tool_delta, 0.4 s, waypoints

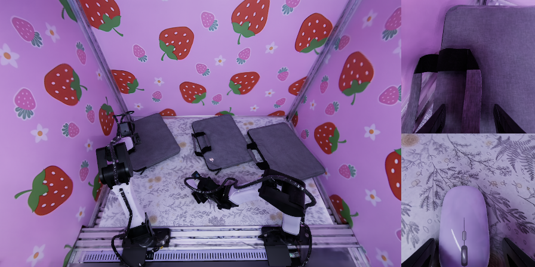R -18 860 348, -50 70 51, 70 -2 71, 80. L -429 820 624, -34 74 58, 87 2 49, 56. Camera 879, -1 77 64, 100 1 0

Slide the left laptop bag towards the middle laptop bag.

R500494514502506500500 L499501511500503499501
